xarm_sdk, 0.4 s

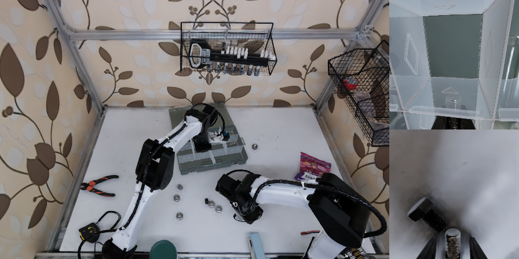R 182 -123 17, 12 -17 -98, -78 -63 1, 36. L 453 34 41, 14 -9 -99, -98 -19 -12, 15. Camera -132 54 889, 63 2 -77, 1 -100 -1
right.set_servo_cartesian([181.7, -122.8, 16.7, 179.3, -11.9, -50.7])
right.set_gripper_position(323)
left.set_servo_cartesian([453.1, 33.9, 41.5, -173.0, -6.5, -80.0])
left.set_gripper_position(135)

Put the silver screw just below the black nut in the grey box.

right.set_gripper_position(331)
left.set_servo_cartesian([460.7, 37.5, 47.5, -171.6, -7.0, -79.2])
left.set_gripper_position(0)
